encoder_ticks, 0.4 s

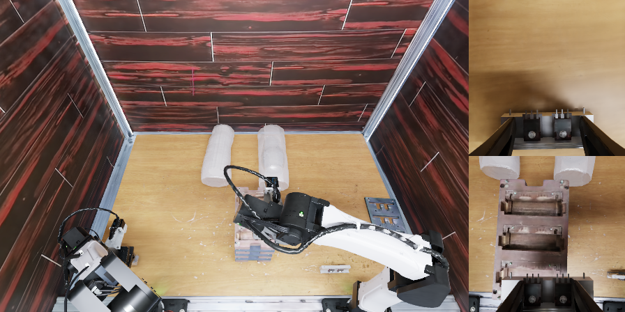R joints 71 91 98 -82 26 66, 178 -30 249, 49 5 -87, 3 -100 -4, 44. L joints 53 70 30 -39 15 53, 157 437 24, 32 -2 -95, -4 -100 1, 61. Camera -111 57 890, 63 0 -78, 0 -100 -1
2851,3088,3161,1115,2345,2797,44,2651,2842,2388,1601,2222,2654,61

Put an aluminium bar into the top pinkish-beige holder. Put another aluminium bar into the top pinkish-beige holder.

2898,3159,3208,1138,2393,2869,0,2651,2842,2388,1601,2222,2654,62
